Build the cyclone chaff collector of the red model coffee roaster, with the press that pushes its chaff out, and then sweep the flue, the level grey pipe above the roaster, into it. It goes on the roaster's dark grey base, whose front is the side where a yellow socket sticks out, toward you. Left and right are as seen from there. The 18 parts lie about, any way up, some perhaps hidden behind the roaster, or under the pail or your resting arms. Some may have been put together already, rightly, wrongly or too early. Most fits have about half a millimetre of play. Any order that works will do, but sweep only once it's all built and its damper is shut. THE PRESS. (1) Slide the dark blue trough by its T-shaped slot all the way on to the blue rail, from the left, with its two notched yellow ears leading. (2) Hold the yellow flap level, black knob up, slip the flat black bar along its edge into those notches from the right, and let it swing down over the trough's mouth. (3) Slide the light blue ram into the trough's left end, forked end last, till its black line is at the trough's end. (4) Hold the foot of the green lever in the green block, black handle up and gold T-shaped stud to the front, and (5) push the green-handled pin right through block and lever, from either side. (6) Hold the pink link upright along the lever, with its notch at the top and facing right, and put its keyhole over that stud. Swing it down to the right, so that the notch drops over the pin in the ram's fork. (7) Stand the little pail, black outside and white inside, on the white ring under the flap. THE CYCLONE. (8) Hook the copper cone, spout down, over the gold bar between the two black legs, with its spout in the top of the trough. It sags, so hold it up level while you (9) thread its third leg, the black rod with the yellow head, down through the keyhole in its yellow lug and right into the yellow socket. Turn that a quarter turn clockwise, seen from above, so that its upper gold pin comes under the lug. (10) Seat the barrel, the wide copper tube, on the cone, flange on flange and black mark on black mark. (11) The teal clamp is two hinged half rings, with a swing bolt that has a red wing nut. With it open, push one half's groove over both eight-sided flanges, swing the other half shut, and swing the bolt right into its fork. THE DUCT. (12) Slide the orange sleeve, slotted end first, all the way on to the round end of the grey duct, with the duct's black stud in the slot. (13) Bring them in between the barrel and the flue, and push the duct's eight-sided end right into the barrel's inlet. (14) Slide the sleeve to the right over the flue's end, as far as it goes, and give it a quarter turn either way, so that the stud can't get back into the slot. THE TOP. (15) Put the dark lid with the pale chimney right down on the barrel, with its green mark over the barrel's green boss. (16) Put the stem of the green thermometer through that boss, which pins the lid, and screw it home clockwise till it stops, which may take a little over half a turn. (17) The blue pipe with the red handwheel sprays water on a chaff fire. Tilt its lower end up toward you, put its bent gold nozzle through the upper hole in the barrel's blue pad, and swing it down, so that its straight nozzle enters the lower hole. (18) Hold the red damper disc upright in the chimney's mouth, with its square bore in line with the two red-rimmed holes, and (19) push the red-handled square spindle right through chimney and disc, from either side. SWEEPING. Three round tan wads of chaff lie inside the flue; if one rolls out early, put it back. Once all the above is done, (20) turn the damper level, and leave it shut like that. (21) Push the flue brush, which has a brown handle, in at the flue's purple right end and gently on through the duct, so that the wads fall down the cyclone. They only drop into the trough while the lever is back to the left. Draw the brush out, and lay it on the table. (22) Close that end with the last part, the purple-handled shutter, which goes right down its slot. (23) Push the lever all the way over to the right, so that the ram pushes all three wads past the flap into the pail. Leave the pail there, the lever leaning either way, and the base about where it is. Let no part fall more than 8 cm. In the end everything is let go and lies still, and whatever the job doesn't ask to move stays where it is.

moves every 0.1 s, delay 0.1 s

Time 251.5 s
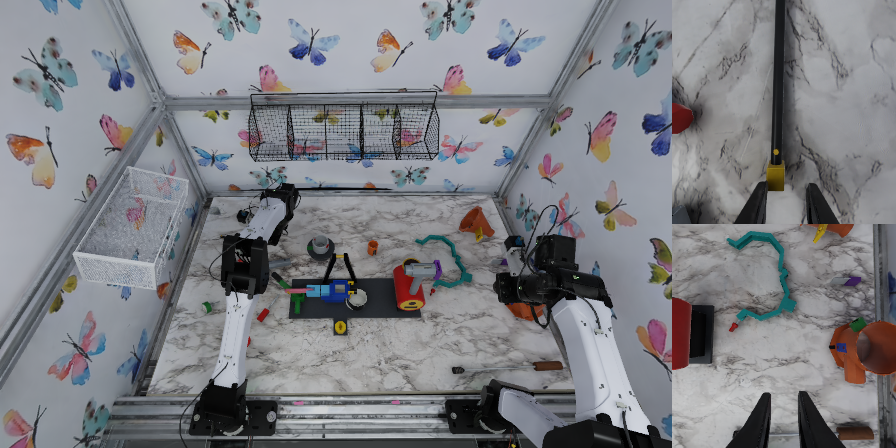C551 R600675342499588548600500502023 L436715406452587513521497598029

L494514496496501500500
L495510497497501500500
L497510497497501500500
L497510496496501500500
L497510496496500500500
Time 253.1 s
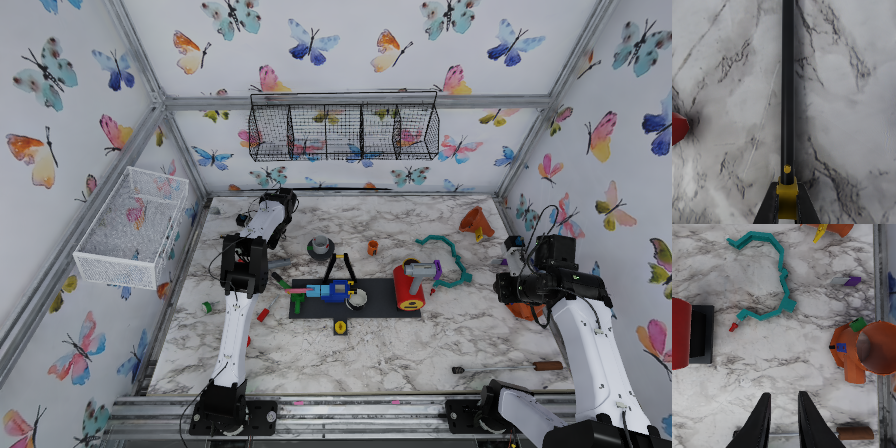C551 R600675342499588548600500502023 L434719405451587510521500598012

L501500500500500499495
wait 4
R485482501503495502510 L500488493496500500490
R469464502506490505510 L499477486493500501490
R461456505509489506506 L499474492496500501490
R460460504509490506500 L499477500501500502490
R464469502508492506500 L499482508505500501490
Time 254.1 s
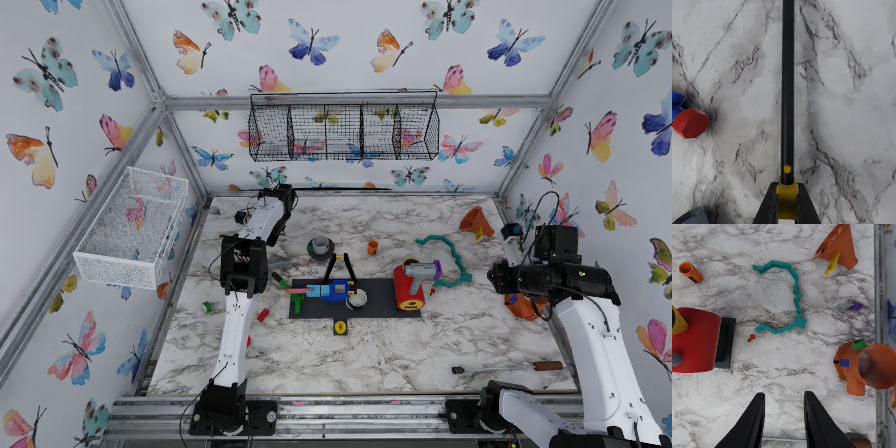C551 R591662346492582557599501512033 L435713404453588508521502598013

R473479499505494505500 L499486509505500502490
R472479501506495506500 L502483513509502502490
R468478503507495506500 L505481515512503502490
R462473505509493507500 L508480516515504502490
R472476506509496505500 L508472517516504502490
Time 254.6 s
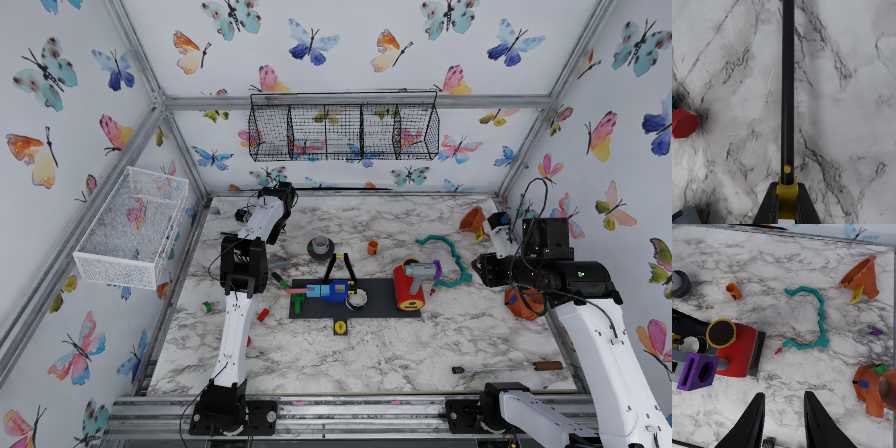C551 R580654347482577561598506521033 L436715406454588511522500597013

R472477508509497506500 L511456517519505502490
R468479509509497507500 L515447514521507502490
R461476510510495508500 L518444508521509503490
R469480510509497507500 L515450508519508503490
R469481511508497507500 L516449506519509504490
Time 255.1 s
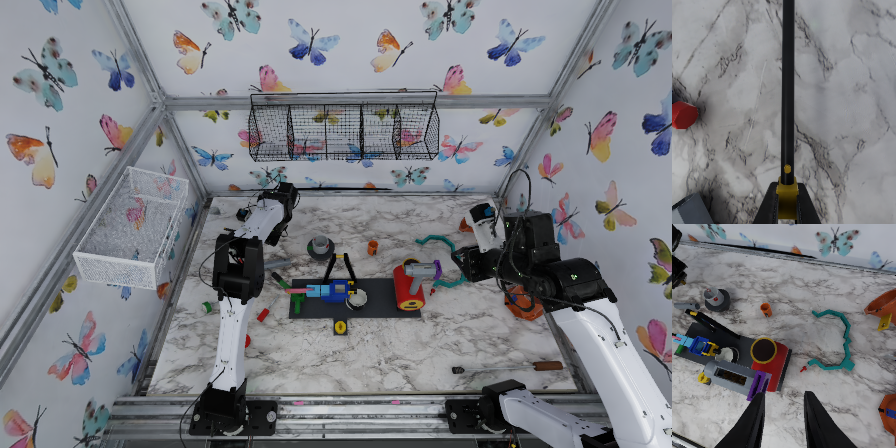C551 R567647348471570566594510531033 L439709405456587523529489595013

R465482510508497508500 L515449502519509504490
R458481510509495510500 L517447494518511505490
R466483509508497509500 L515448499518509505490
R467484508507497509500 L516446500519509504490
R463487507506496509500 L515448498519509504490
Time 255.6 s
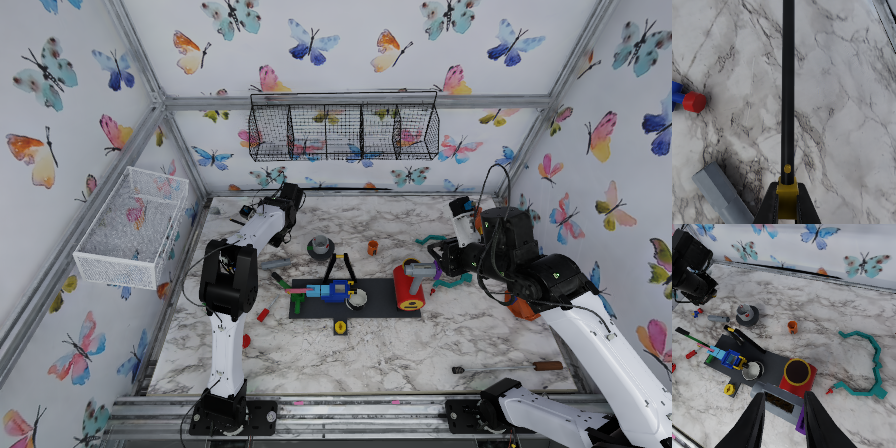C551 R553642350460562567590516539033 L446698402460583539541478589013

R455488506506494510500 L516450492518510505490
R464489505506496509500 L514453495517508504490
R464492503504496509500 L515450497519509504490
R462496501503495509500 L516450496519509503490
R454502499501493509500 L517449491520511504490
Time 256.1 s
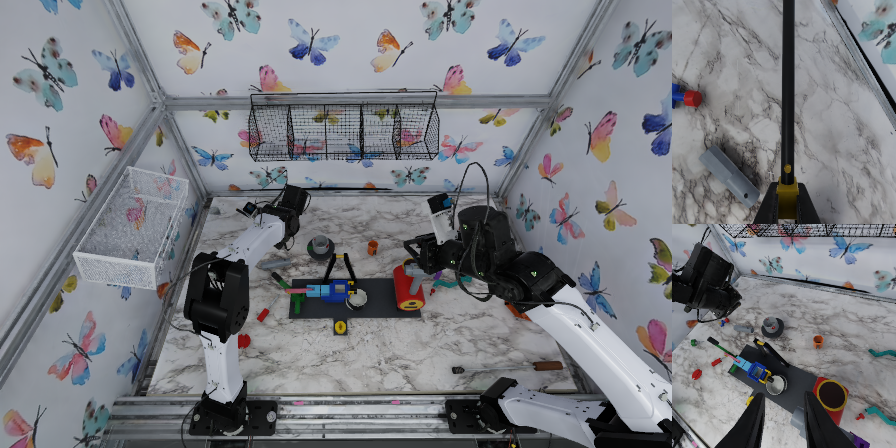C551 R537639350447554565584524549033 L452689396466577553554469579013

R465504500501495507500 L514453496518508503490
R466507498499495506500 L515452496519508502490
R464508495499495506500 L516452495520509502490
R456510492498493507500 L518453489521510502490
R464511493498494506500 L523446487524513502490
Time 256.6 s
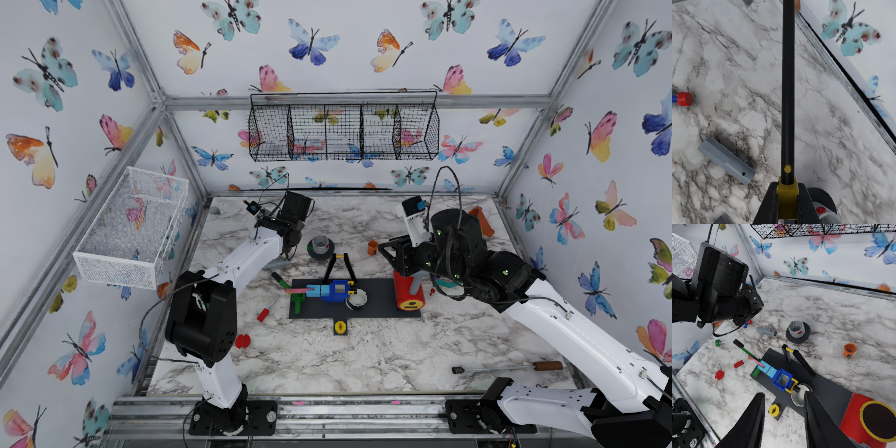C551 R523641349438552560578529555033 L458681391472571565564462568013

R475510496498497504500 L525440487526514501490
R485507498499498503500 L520446491524511500490
R490504498 L522446491525511500490
R494504499 L524448488526513499490
R495504498 L520455489522510499490
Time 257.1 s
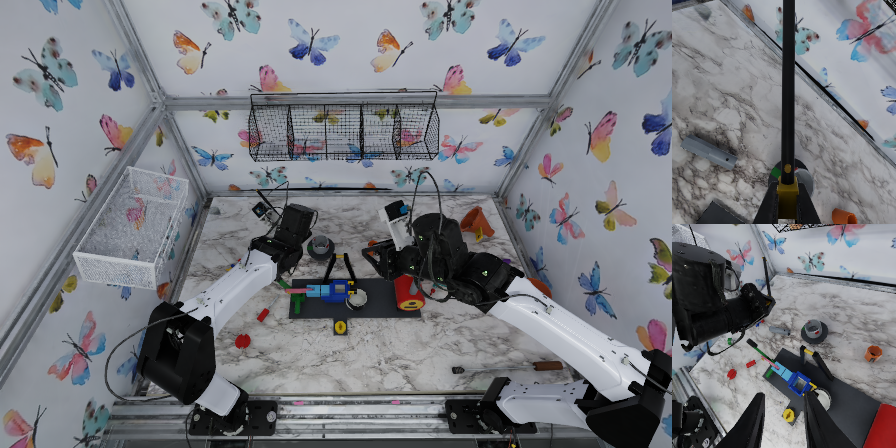C551 R516643348435551556575533557033 L467670384486557581575453547013

R495505498 L522451487525512498490
R495505498 L525448486527514497490
R496505498 L521456487523511497490
R498503499 L524452485525513496490
L527450483527515496490
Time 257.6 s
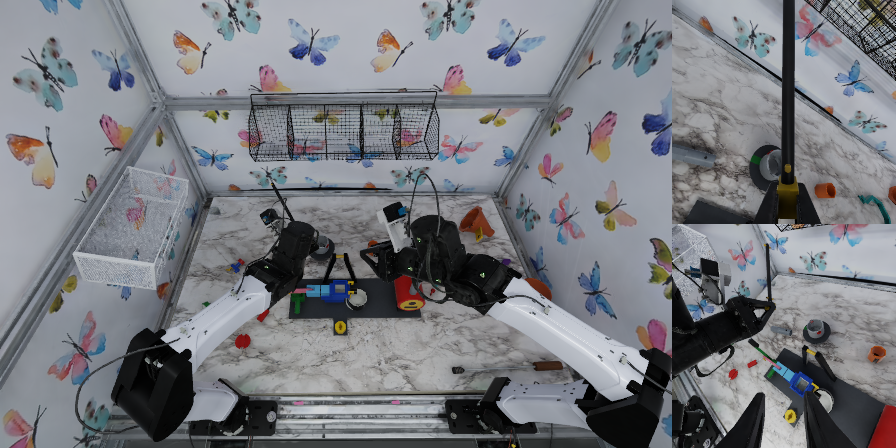C551 R515644347434550556574534558033 L475663378500543590582449524013

L531453475529518496490
L533450473530520495490
L532450473532520494490
L531450472532520493490
L531452470533520493490
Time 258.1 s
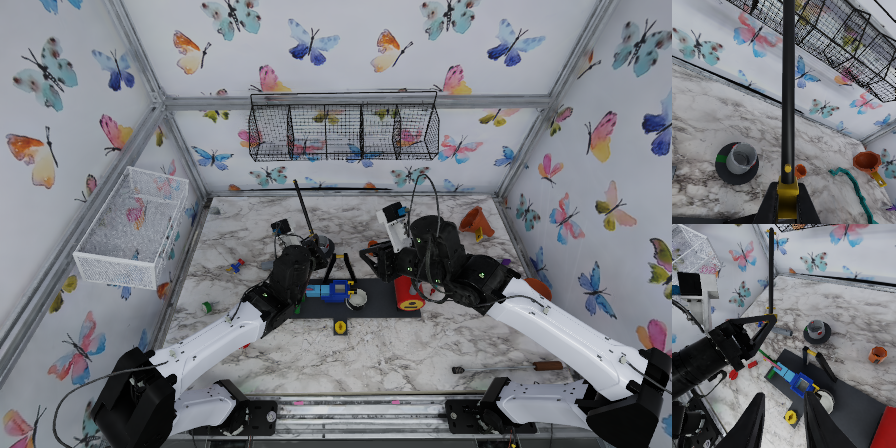C551 R515643347434550556574534558033 L487659368524521595585449490013

L531452468533520492490
L530456465533521493490
L530460463533521493490
L528468465530520495490
L525476469527518496490
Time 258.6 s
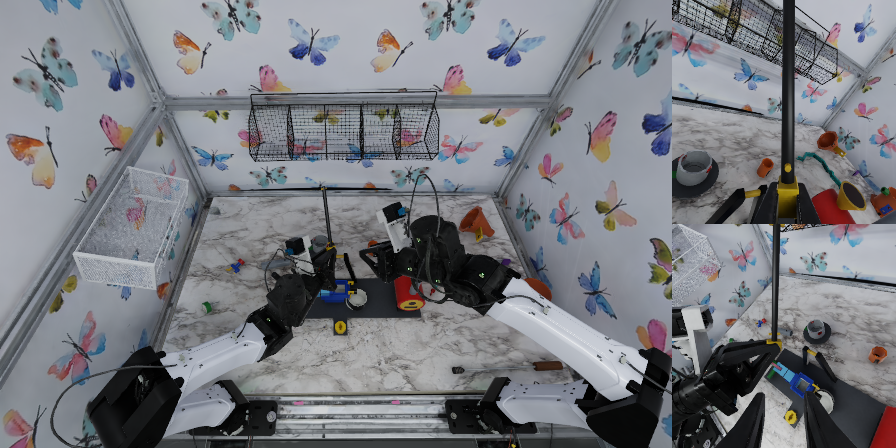C551 R515643347434550556574534558033 L498658359547502588580455459013

L519478475522514496490
L515478478519511495490
L513476480517510494490
L510478482515508494490
L508481484514507495490
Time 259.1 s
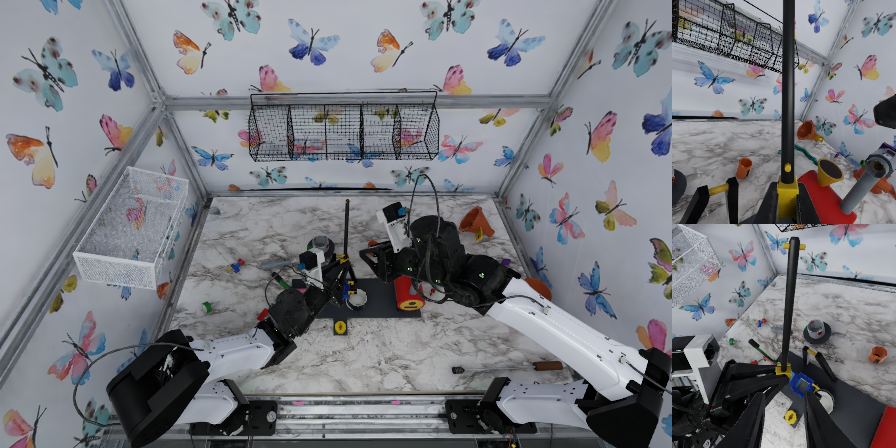C551 R515644347434550556574534558033 L506662353561493579573466440013

L506480485513506494490
L503478487511505493490
L503478488510504493490
L503480488509504494490
L503484488509504495490
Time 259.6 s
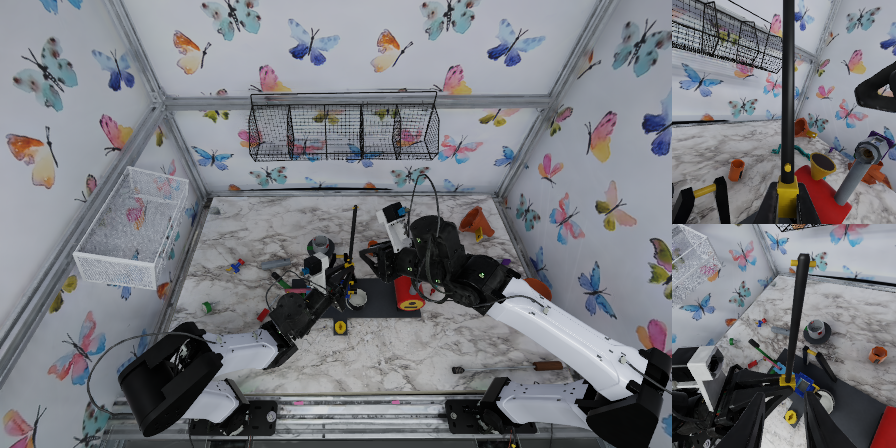C551 R515644347434550556574534558033 L508663351565490575570470435013

L503486488508504496490
L502484489508503495490
L501480490508502494490
L500479491507502493490
L499479492507502493490
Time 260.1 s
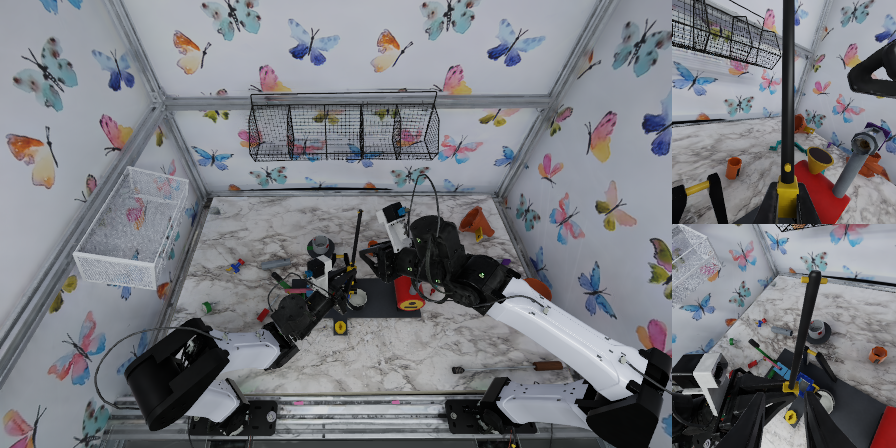C551 R515644347434550556574534558033 L509665350567491573569472433013

L498479492507501493490
L498479492507501493490
L498480493506501493490
L498483495505500494490
L497486497504500496490
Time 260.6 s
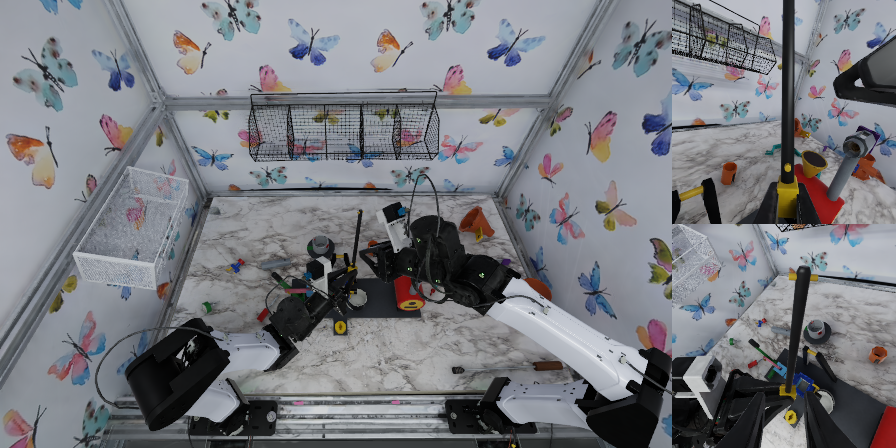C551 R515644347434550556574534558033 L510663349568486572567472431013

L498490498502500497490
L498494500
L498497500
hold
hold
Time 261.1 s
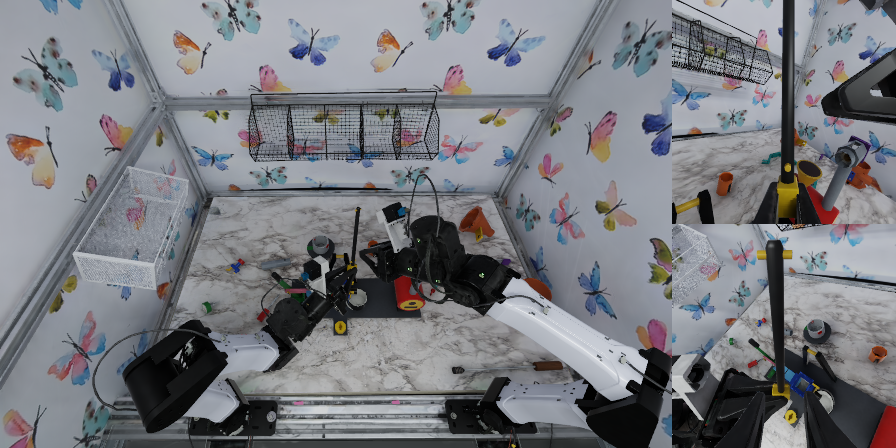C551 R515644347434550556574534558033 L509659348568482571566472430013

hold
L500502501
L500502501
L500502501
L501502501
L501503500
L501503500
L500502501
hold
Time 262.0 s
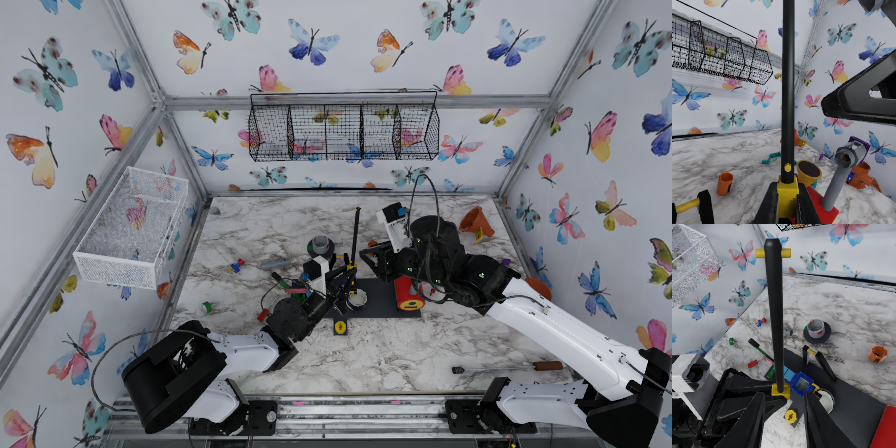C551 R515644347434550556574534558033 L509659348568482571566472430013

hold
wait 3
R496500503501501501500
R493500506502502501500
R490501508
R488502511502502501500
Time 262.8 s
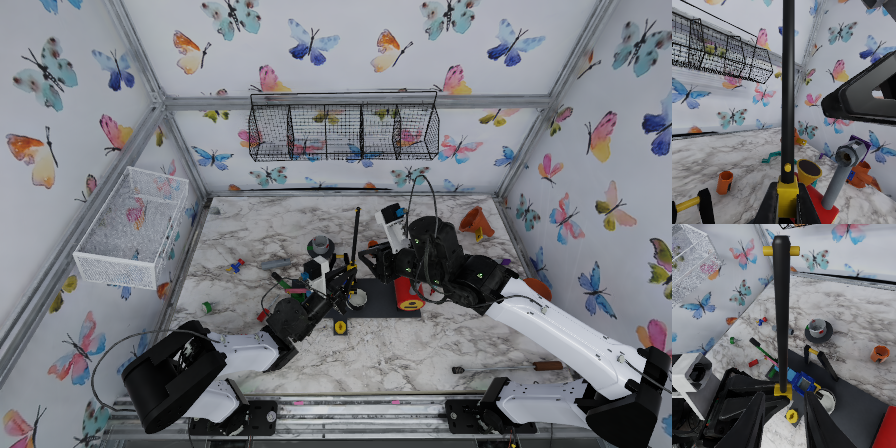C551 R514645347434551555574534558033 L509660348568482571566472430013

R489501512502502502500
R490498512503502502500
R490496511503502503500
R491496511503502502500
R492495510503502502500
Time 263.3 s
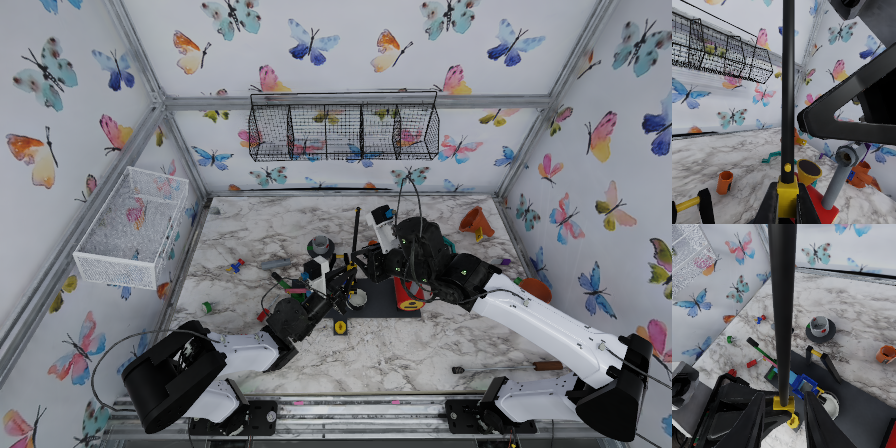C551 R510649349434552554574534558033 L509660348568482571566472430013

R493494510503502502500
R493492510504502503500
R493491511504502503500
R493491510504502503500
R494492509504502503500
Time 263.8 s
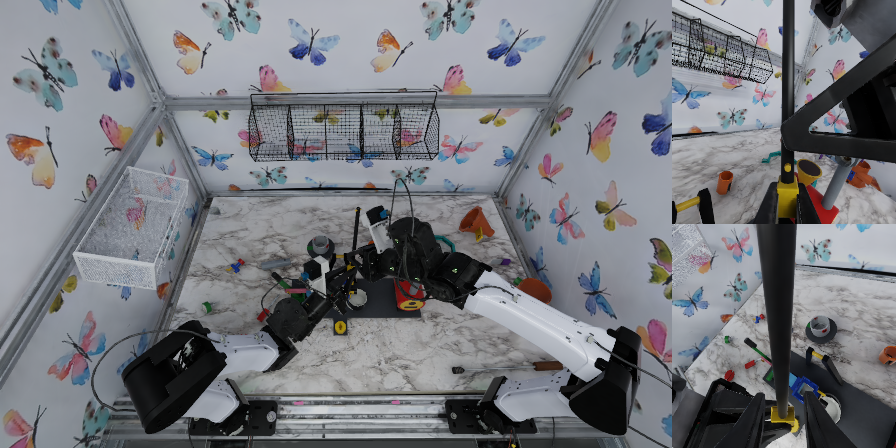C551 R508651351435554554575534557033 L509660348568482571566472430013

R496490508504502503500
R497489508504502503500
R497490507503502503500
R498490507503502502500
R498490507503502502500
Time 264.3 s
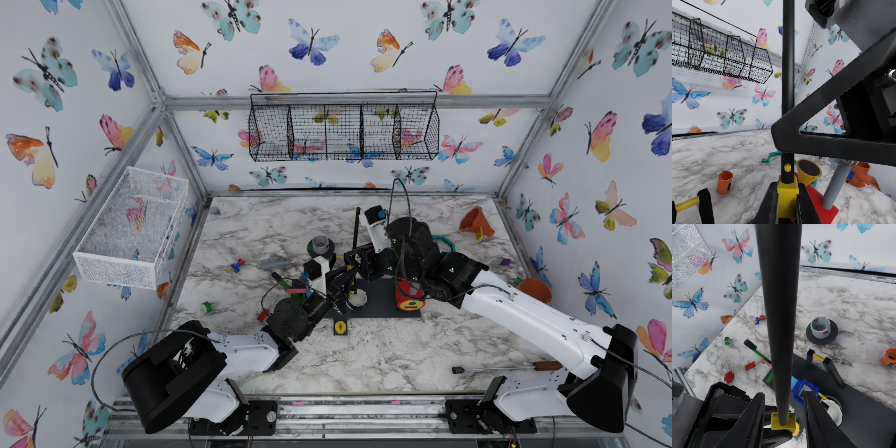C551 R508651351435553554575534557033 L509660348568482571566472430013

R498490506503502502500
R498489506503501503500
R498489504503501503500
R499492503502500502500
R500495502
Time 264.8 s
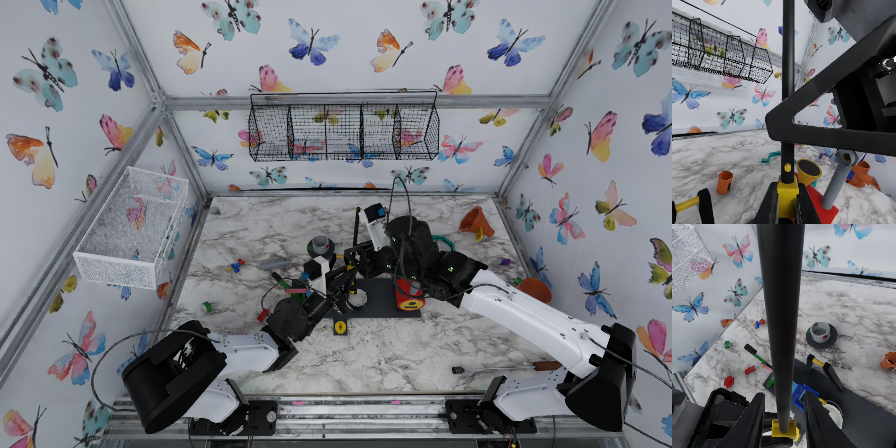C551 R507650353434551556575534557033 L509660348568482571566472430013

R500498501
hold
R500502499
R500502499
R500502499
R500502499
R500502499
hold
R501502500
R501502500
R501502500
R500502499
R500502499
R500502500
R501502500
R500502499500500499467
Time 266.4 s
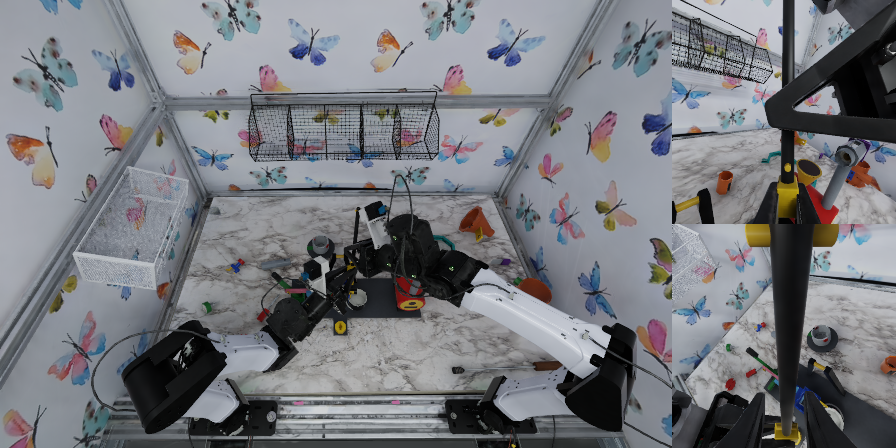C551 R507649353434550556575534557033 L509660348568482571566472430013

R500501499500500500467
R501501499500500500488
R500501499500500500493
R500501499500500500493
R500501499500500500493
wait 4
L501500500500500500514
L501500500500500500511
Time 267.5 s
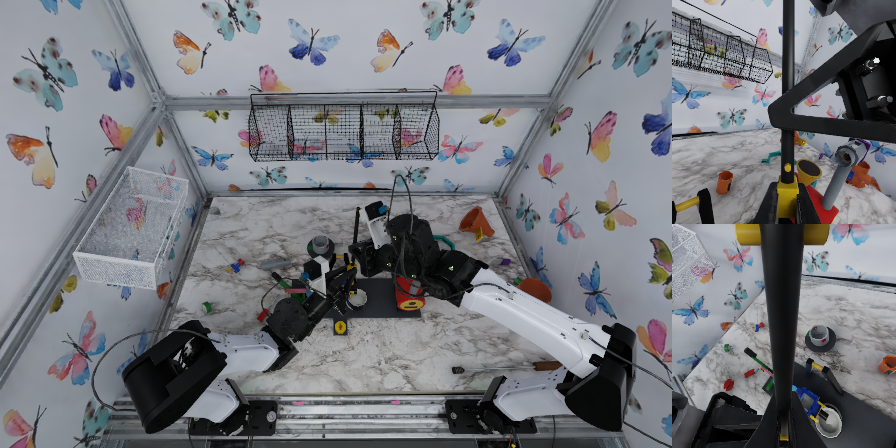C551 R507649353435550557575533557008 L509660348568482571566472430013

L500499500500500500509
R500497500
R499495500
R500495500
R499496500
R500496500
R500496500
R499496500
R500496500
R500496500
R500496500
R500496500
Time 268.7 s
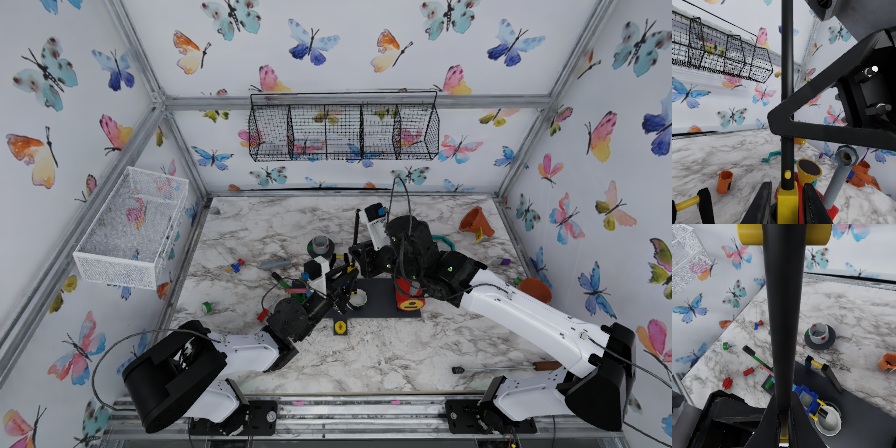C551 R507650353435551556575533557008 L509660348568483571566472430023

R500496500
R500496500
R500496500
R500496500
R500497501
R499498501
R499498501
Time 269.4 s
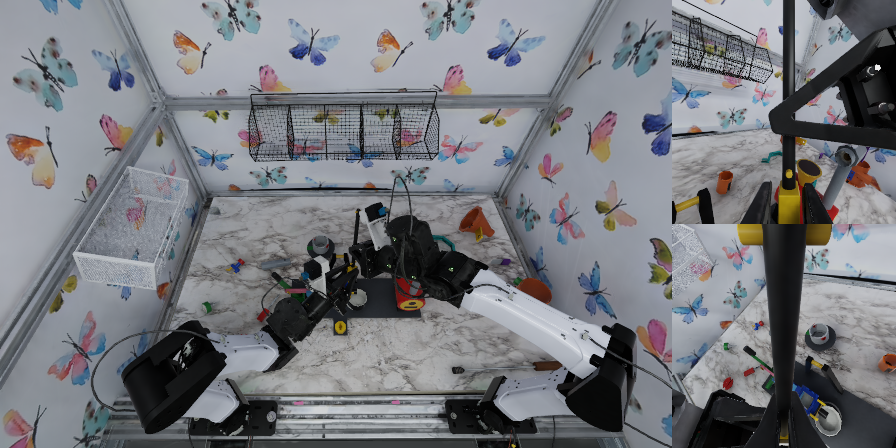C551 R507650353435551557575533557008 L509660348568483571566472430023

hold
hold
hold
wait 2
L494502493
L490503488
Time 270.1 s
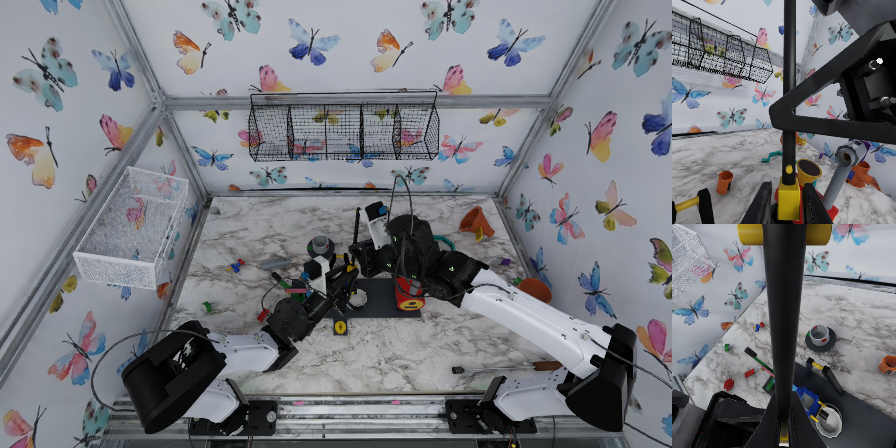C551 R507649353435550557575533557008 L509659348568482571566472430023

L486506485
L487511487
L490514489
L491514491498499503500
L491515492498499503500
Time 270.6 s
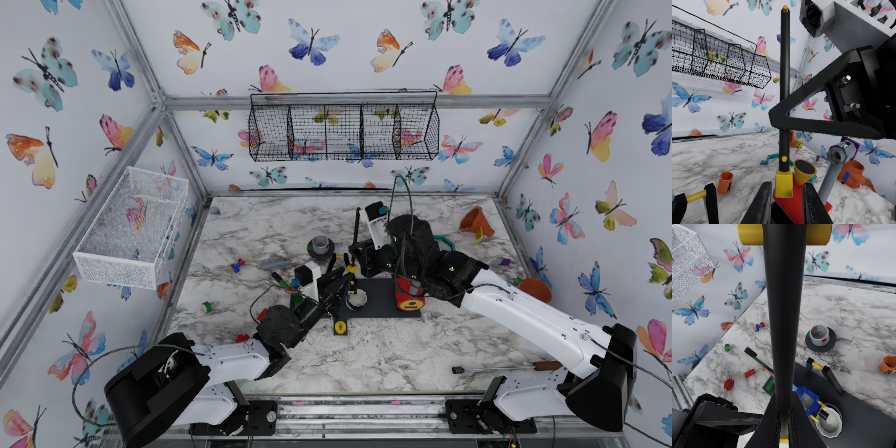C551 R507649353435550557575533557008 L505658343568480571565472429023

L491514492498499503500
L492515493498499503500
L492515492498499503500
L493514494498499503500
L495513496498499503500
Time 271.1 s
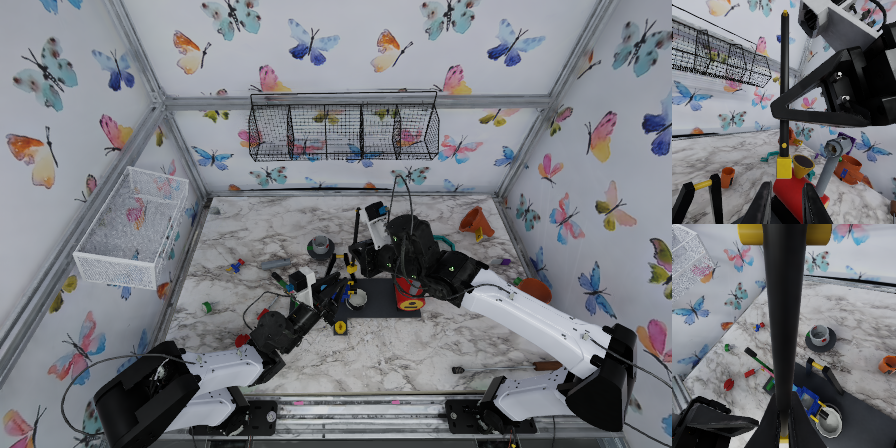C551 R507649353435550557575533557008 L503658341568479571565471429023

L497513498498499503500
L498514499498499504500
L498514499498499504500
L498514499498499504500
L498512499498499503500
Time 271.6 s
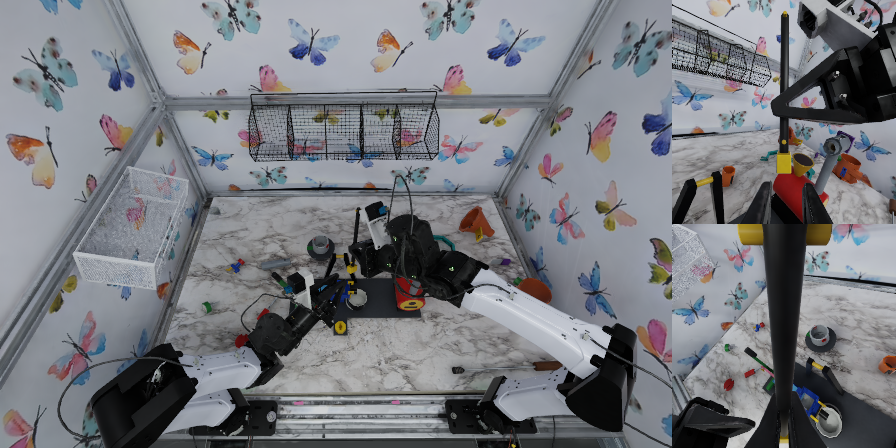C551 R507649353435550557575533557008 L502659340568480571565472429023

L499508500
L500504500
L500502500
hold
hold
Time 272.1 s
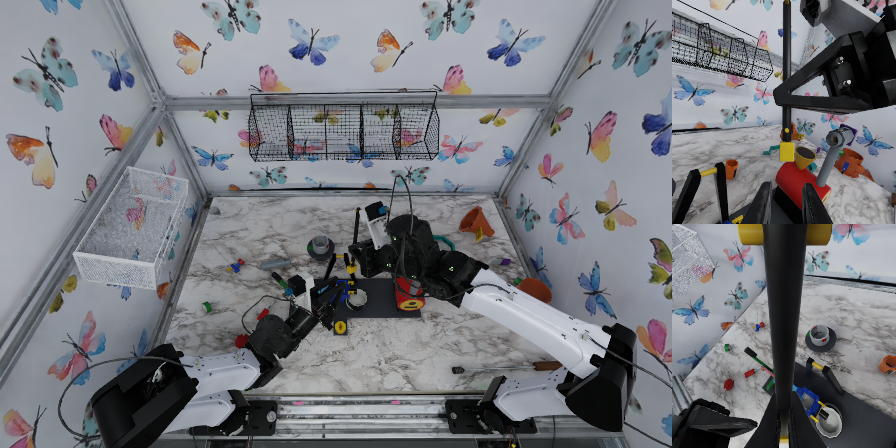C551 R507649353435550557575533557008 L502662340568482571566472430023

hold
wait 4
L501491493508502501523
L501482486516504503523
L500477481523505506512
L501473477527506508500
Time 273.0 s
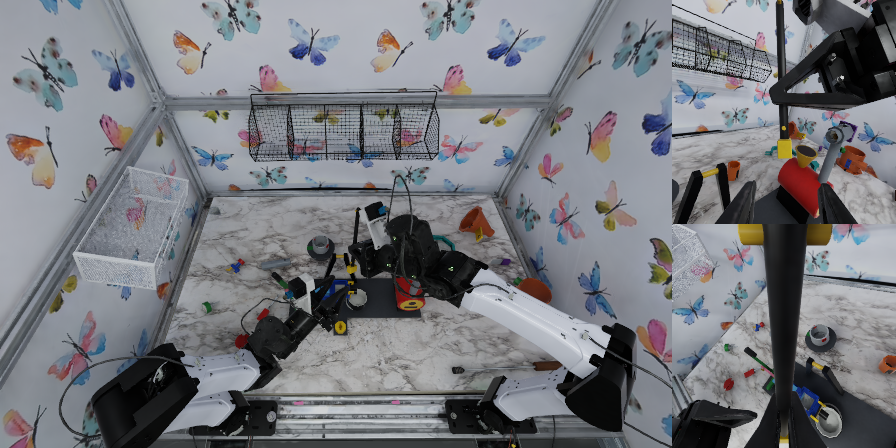C551 R507649353435550557575533557008 L502661338570480568566481427046

L500472475530506509500
L500472474531506509500
L500476475531506510500
L499478476530506511500
L499480476530506511500
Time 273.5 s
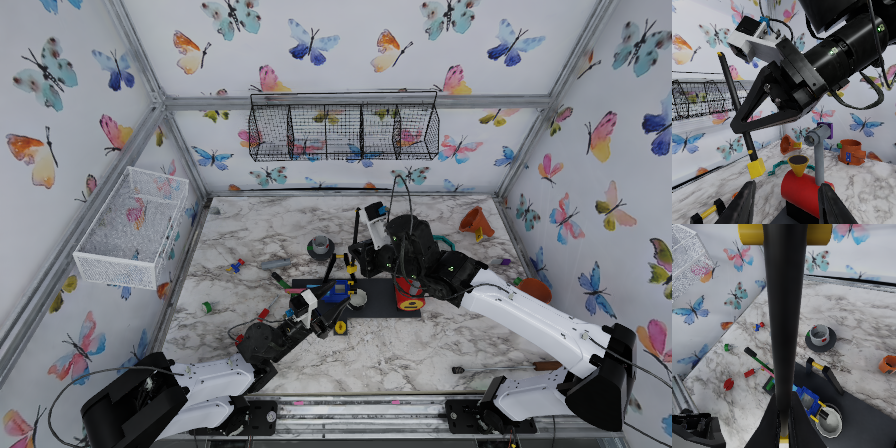C551 R507649353435550557575533557008 L502655330578470556561511421046

L500483475530506511500
L501490476528506513500
L501493477527505513500
R508497487497502505493 L500494479525505512500
R515494474494505509493 L501497481523505511500
